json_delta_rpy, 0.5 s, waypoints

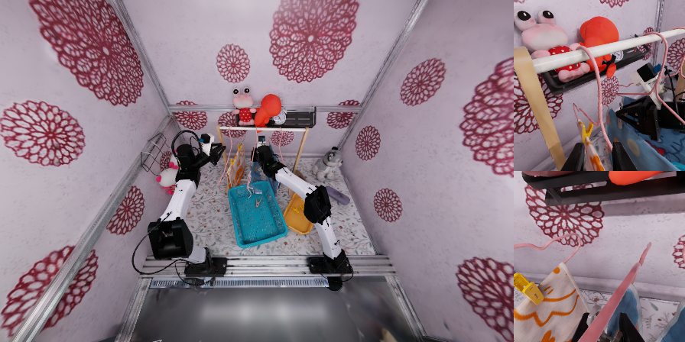R 563 57 270, 93 28 -25, 25 -96 -16, 23. L 454 226 388, 75 -67 -1, -66 -74 -10, 26. Camera -112 56 891, 63 0 -77, 0 -100 0

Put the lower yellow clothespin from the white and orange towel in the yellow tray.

{"right": {"position": {"x": 0.4, "y": -1.9, "z": -0.6}, "rotation": {"roll": 0.1, "pitch": 0.9, "yaw": -0.4}, "grip": 0.23}, "left": {"position": {"x": 0.0, "y": 0.0, "z": -0.1}}}
